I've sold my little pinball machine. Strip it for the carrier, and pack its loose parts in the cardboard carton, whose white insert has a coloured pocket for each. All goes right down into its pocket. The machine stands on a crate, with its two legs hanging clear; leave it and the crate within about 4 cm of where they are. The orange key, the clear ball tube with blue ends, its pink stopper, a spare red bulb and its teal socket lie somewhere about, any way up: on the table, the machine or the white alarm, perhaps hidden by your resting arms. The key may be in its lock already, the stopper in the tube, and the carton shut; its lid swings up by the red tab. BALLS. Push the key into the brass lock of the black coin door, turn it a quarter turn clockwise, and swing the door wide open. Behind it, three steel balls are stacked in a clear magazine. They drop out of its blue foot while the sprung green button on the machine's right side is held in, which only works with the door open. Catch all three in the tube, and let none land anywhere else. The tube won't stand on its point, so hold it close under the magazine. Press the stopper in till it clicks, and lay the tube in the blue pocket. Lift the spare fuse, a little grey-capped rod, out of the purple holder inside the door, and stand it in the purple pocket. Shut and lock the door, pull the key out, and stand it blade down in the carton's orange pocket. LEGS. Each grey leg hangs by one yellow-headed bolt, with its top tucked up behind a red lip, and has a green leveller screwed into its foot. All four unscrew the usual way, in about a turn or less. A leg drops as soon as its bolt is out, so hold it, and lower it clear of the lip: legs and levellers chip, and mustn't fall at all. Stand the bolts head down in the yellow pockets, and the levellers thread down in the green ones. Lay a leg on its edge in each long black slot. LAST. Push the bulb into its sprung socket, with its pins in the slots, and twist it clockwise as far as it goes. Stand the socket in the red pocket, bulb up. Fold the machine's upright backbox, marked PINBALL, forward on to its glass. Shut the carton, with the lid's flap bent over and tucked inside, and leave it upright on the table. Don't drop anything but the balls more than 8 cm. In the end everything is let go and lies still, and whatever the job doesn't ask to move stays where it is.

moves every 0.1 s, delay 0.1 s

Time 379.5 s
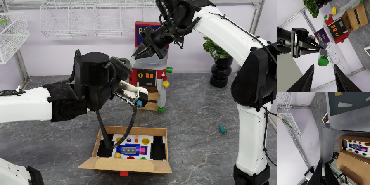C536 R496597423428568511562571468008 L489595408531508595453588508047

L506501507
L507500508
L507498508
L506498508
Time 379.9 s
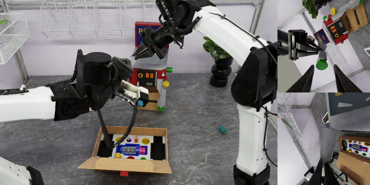C536 R496597423428568511562571468008 L490596410531509595453588507047

L505498505
L504499502
L504499502
L504499502
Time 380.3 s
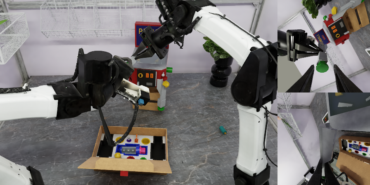C536 R496597423428568511562571468008 L490596411531509595453588508047

L504499502
L503499502
L502499501
hold
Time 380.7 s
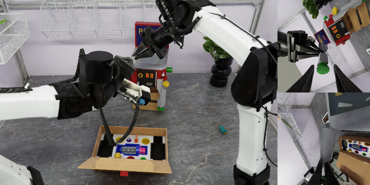C536 R496597423428568511562571468008 L491596411532508594452588509047

hold
hold
hold
L499501500500500500473
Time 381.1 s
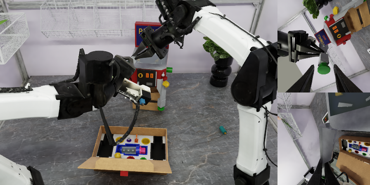C536 R496597423428568511562571468008 L491596411532507594453588509047

L500501500500500500473
L500501500500500500485
L500501500500500500493
L500501500499500500493
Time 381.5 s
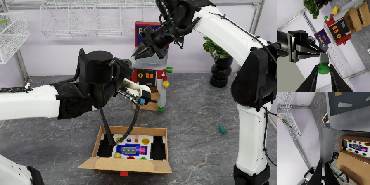C536 R496597423428568511562571468008 L491596411532507594453588509027

L500501500500500500493
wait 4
L500501499492498478490
L499501499484497455490
L499501499478495437490
L499500498475494427490
L499500498474494422490
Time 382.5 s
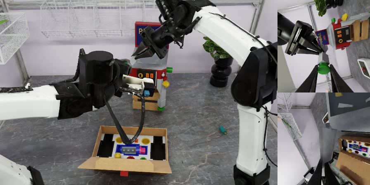C536 R496597424428568512562572468008 L491596411531508595488599496027

L499499498473494420490
L499499497473494419490
R501502499 L499499497472493418490
R501502498 L498499497472493417490
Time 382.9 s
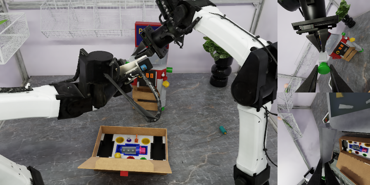C536 R496596424427568512562572468008 L493596411530509595565571472027

R501502498 L498499497472493417490
R500502498 L498498497472493418490
R501502498 L497498496472492418490
R501502498 L496498496472492418490
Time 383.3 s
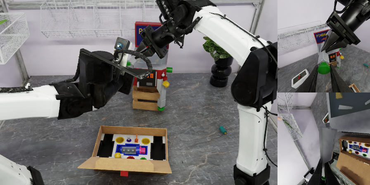C536 R496596424428568512562572468008 L494596411531511594595506468027

R501501498 L496498496472492418490
R500501498 L495498497472491418490
L495498497472491418490
L494498497472491419490
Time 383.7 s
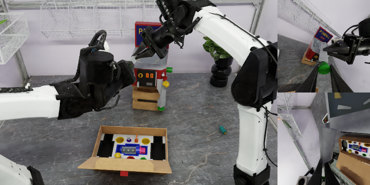C536 R496597424428568512562571468008 L494595410533513593564424488027

L493498497472491419490
L493498497472491419490
L493499497472491419490
L493500497479493442523
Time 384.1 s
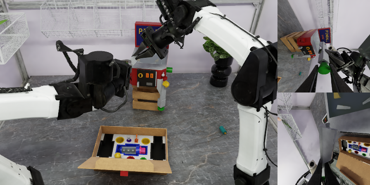C536 R497597424428568512562571467008 L494594410535513593502401513027

L493500498487494464523
R499498500 L493501498493496482515
R498496502 L494501498496497491500
R498496503503499502493 L494501497498498496500
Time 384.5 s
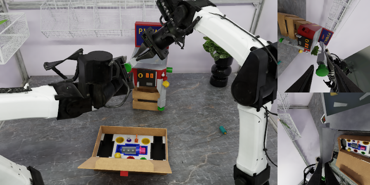C536 R497598423429569510563570466008 L493593410536512593465410525049

R498496503503499502493 L494501497
R498496503 L495502498506500519500
R498497503 L497505499512501539500
R499498503 L499508500517503555500
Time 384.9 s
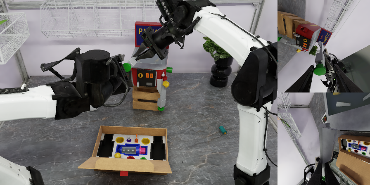C536 R496597423428568510562571467008 L492592410534510593469407521049

R500499502 L500508499520504563500
L500508499521505568500
L500508499522505570500
L500508499522505571500
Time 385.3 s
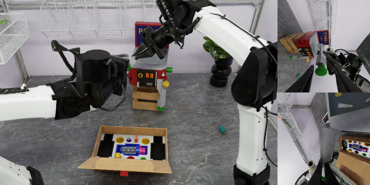C536 R496597424427568511562572468008 L492592410532511594517402505049

L501508499522505572500
L501508499522505572500
L501508499522506572500
L502508499516505554500
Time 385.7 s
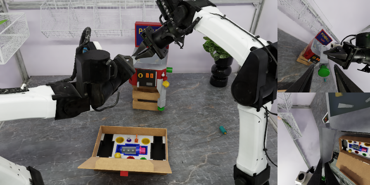C536 R496597424427568511562572468008 L492592410530510595576438483049

L502508499510503536500
L502508499505502522500
L502508499502502514500
L502508499501501510500
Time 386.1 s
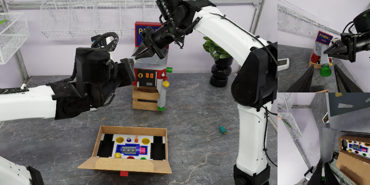C536 R496597424427568511562572468008 L492593410529510595589460477049

L502508499500501508500
L502507499500501506500
L502507499499501504500
L502506499
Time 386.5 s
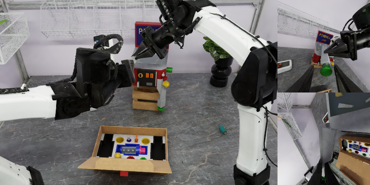C536 R496597424427568511562572468008 L492593410529511595591466476049

L502504499
L501502500
hold
hold
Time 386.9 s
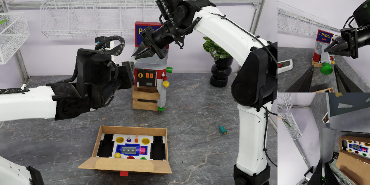C536 R496597424427568511562572468008 L492595409529512595591467476049

L501500500500500499470
L501500500500500499470
L500500501500500499484
L498501502500499499492
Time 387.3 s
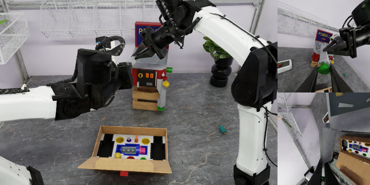C536 R496597424427568511562572468008 L493594409531512594591467475028

L498501501500499499492
L500501500500499499492
hold
hold
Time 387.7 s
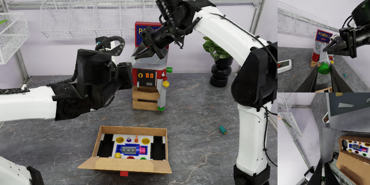C536 R496597424427568511562572468008 L493595409531512594591467475028

L498501501
L498500501
hold
L499500500493498479490
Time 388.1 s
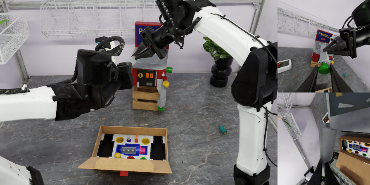C536 R496597424427568511562572468008 L493595409531512594591466475028

L499500500485496458490
L499500500479495440490
L499500500476494431490
L499499499475494427490
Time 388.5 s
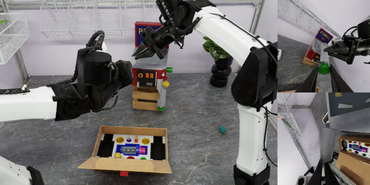C536 R496597424427568511562572468008 L493594409531512594572433485028

L499499499474494425490
L498498499474493424490
L498498499474493423490
L498498499481495444490
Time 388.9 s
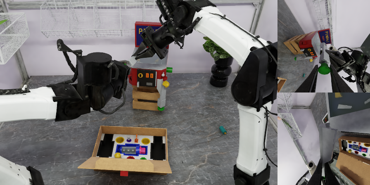C536 R496597424427568512562572468008 L492594409533513593511401510028

L498497499488496465490
L498497499494498482490
L498497499497499491490
L497497500499499495490
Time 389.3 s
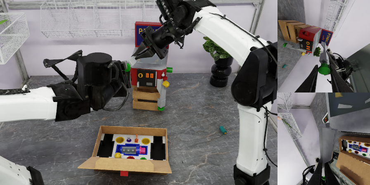C536 R496597424427568511562572468008 L492594409534512593473406522028

L497497500
L498497500
L498497499
L498497499
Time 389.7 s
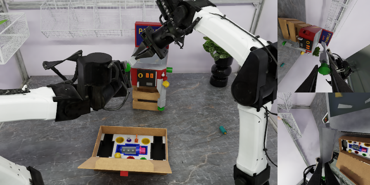C536 R496597424427568511562572468008 L492594409534512593471407523028

L498497499
L498498500
L499498500
L499498500
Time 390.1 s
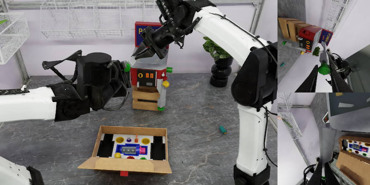C536 R496597424427567511562572468008 L492594409534512593471407523028

L499498500
L499498500
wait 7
L499499497
L499498494
L499498493
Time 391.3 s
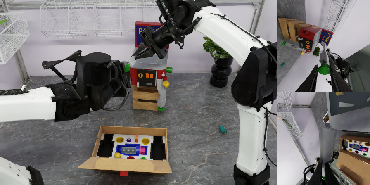C536 R496597423427567510562572468008 L492594409535512593471407523028

L497498493
R501501502 L497498492
R501501503 L497499494
R501501503 L497499494
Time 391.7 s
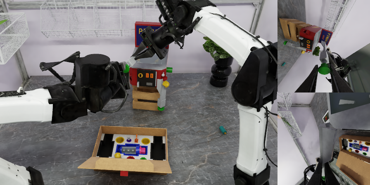C536 R496596422426567509562572468008 L491593406534512593471407522028

R501501503 L497499493
R501501504 L497499493
R502501505 L497499492
R502501507501502499493 L497499492
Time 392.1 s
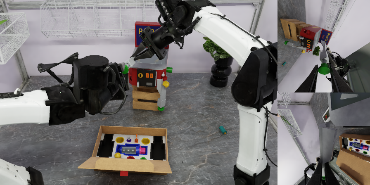C536 R495596421426567507562572468008 L491593405534512593472407522028

R503501508502503499493 L497499493
R503501509502503499493 L497499494
R503500511503504499493 L497499496
R504501512503504499493 L498499497
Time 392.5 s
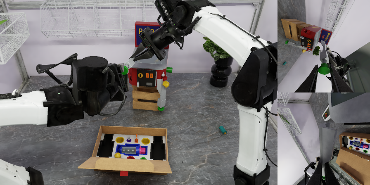C536 R495596420426567506562572468008 L490593403534512593472407522028

R504501512503504499493 L498499497
R504501512503504498493 L498499497
R504501512503504498493 L498499497
R504501512503504499493 L498500497
R504501513503504499493 L498500498
R504501513503504499493 L498500498
R504501513503504499493 L491503488499504504490
R504501513503504499493 L484506479498508509490
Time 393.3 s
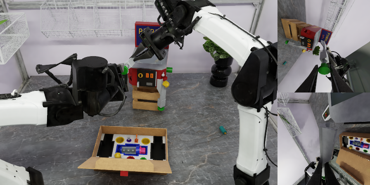C536 R494596419426567505562571468008 L490593403535511593472407522028

R512505501503502493493 L481509481498510513490
R520508486502500489493 L484513490497511515490
R520509465499495487493 L495524498496513519490
R514504464499493491493 L506528499495513517490
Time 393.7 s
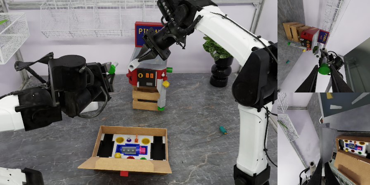C536 R500599422432573512566567467008 L481590399537511592476405521028

R514508459497492489493 L510529496494517518490
R514515458496491487493 L509526495494519517490
R517521455494491484493 L504523495495519517490
R517526454494491482493 L504522493495521517490
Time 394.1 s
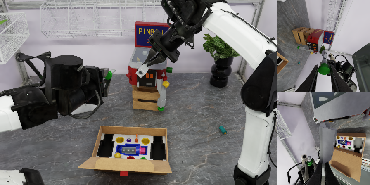C536 R506599413441580510575559470008 L478595400541520589493404525028

R518528454494491482493 L506523492495523518490
R515528458494492483493 L507522492495522517490
R513532461494492483493 L507520490495523516490
R511536464495493482493 L507518489495524516490
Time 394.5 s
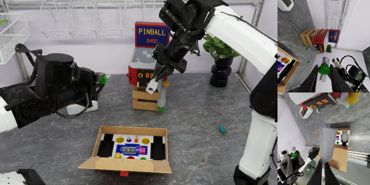C536 R513606401456590505586543474008 L475601401547530583511405528028

R509536467495493483493 L506513489495522514490
R507538470495493483493 L506510489496522513490
R505540474495494484493 L506509489496523513490
R504541475495495484493 L504511490496522513490
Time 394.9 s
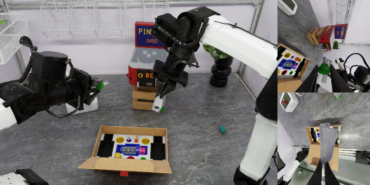C536 R516616393473596500594527479008 L472605400552540575528409529028

R500543478496495484493 L504510490496522513490
R497544481497496485493 L505511489495522513490
R495548483496496485493 L504512490495522513490
R495538487496498488493 L506508490496519508490
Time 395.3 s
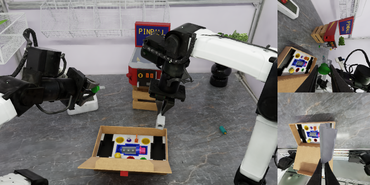C536 R517628387488599498598511485008 L469608400555550568545415527028

R495541489498498491493 L504508489496519509490
R495544488500498494493 L502509490496520510490
R496544486500498496493 L501506491496519509490
R494534489505499505493 L499508491496521512490
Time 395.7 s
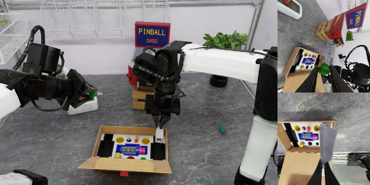C536 R517642384499600498599501488008 L466613400555560558560423524028

R492523493510500514493 L497512490495524514490
R493512495508500514493 L494514491494525516490
R490503497505500510493 L493516490494526516490
R487501499501499506493 L494516488494526516490
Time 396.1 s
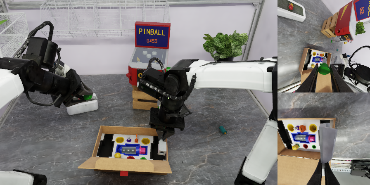C536 R518647383490599506599511489008 L462617400552571549574435517028

R492506496 L493516487494526516490
R496507493497499500493 L492515488494526516490
R498508491496499499493 L490515489493525516490
R499507491496499498493 L488516490493524517490
